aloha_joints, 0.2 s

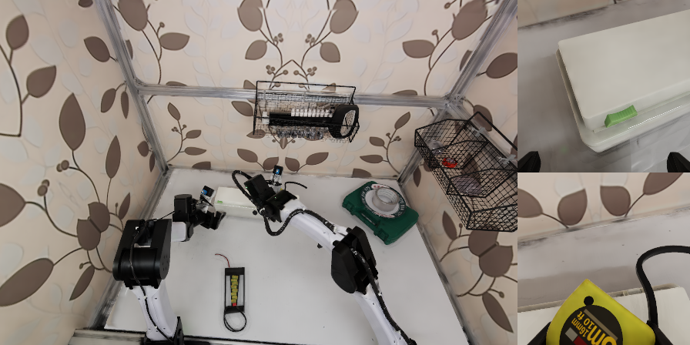R joints 45 139 126 -37 44 44, 504 35 147, 82 -16 -56, -23 -97 -7, 60. L joints 5 108 50 19 26 18, 465 272 62, 75 -38 -55, -45 -89 1, 91. Camera -107 63 872, 70 4 -72, 6 -100 1
[0.085, 1.882, 0.877, 0.339, 0.453, 0.309, 0.99, 0.780, 2.423, 2.197, -0.646, 0.767, 0.764, 0.65]

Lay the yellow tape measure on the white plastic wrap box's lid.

[0.085, 1.882, 0.877, 0.339, 0.453, 0.309, 1.00, 0.784, 2.494, 2.197, -0.646, 0.806, 0.775, 0.38]
